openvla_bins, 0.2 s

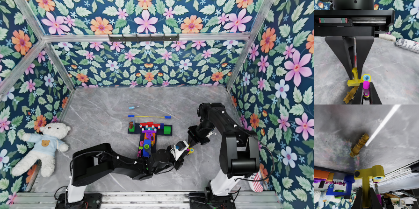R 167 204 827, -41 74 54, 50 67 -54, 10. L 144 228 800, 84 -24 49, 50 67 -54, 10. Camera 883, -1 -62 -78

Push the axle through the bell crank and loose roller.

128 128 128 128 128 128 0 128 129 128 130 129 127 0
